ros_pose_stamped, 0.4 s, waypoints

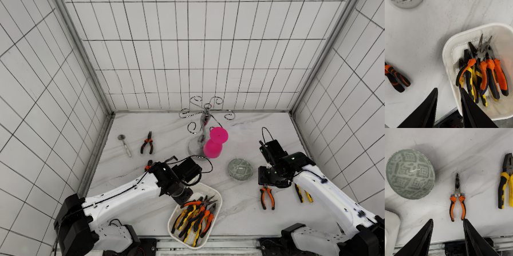R 221 -246 130, 25 -4 -97, -14 -99 1, 50. L 172 104 127, 22 -12 -97, -71 -70 -7, 38. Camera -132 57 884, 65 0 -76, -1 -100 -1
right_pose: {position: {x: 0.2214, y: -0.2460, z: 0.1304}, orientation: {x: 0.989, y: -0.071, z: 0.130, w: 0.012}}
right_gripper: {position: 0.0496}
left_pose: {position: {x: 0.1725, y: 0.1042, z: 0.1275}, orientation: {x: 0.913, y: -0.387, z: 0.126, w: 0.014}}
left_gripper: {position: 0.0378}

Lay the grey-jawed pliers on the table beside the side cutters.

right_pose: {position: {x: 0.2212, y: -0.2463, z: 0.1303}, orientation: {x: 0.989, y: -0.071, z: 0.129, w: 0.013}}
right_gripper: {position: 0.0498}
left_pose: {position: {x: 0.1099, y: 0.0560, z: 0.1277}, orientation: {x: 0.889, y: -0.449, z: 0.086, w: 0.042}}
left_gripper: {position: 0.0393}
